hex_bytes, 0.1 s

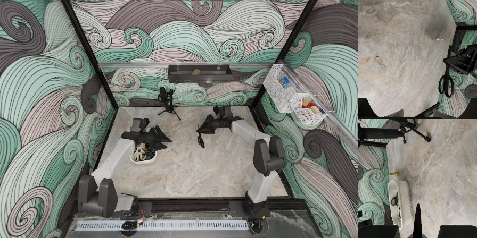R 121 731 517, -79 54 28, 54 84 -8, 12. L -61 694 405, 70 61 37, 56 -79 26, 48. Camera 878, 0 76 65, 100 0 0

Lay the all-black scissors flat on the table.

85987B80971A8037B0FFF82B7997D68DA8458045A5
